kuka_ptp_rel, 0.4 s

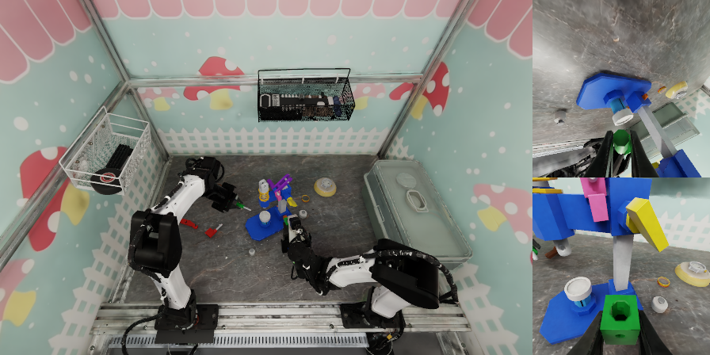R joints 64 93 27 45 51 14, 275 -43 121, 96 19 -21, 21 -98 5, 30. L joints -10 103 81 -55 33 -69, 359 150 130, 11 -57 -81, 80 -43 42, 13. Camera -115 47 883, 63 -1 -78, -1 -100 0

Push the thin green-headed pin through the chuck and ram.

R: PTP_REL {A1 -2.41, A2 3.84, A3 2.74, A4 5.41, A5 -13.57, A6 -5.29}
R: GRIP(17.3)
L: PTP_REL {A1 0.31, A2 10.44, A3 16.16, A4 -5.84, A5 5.44, A6 13.02}
L: GRIP(0.4)
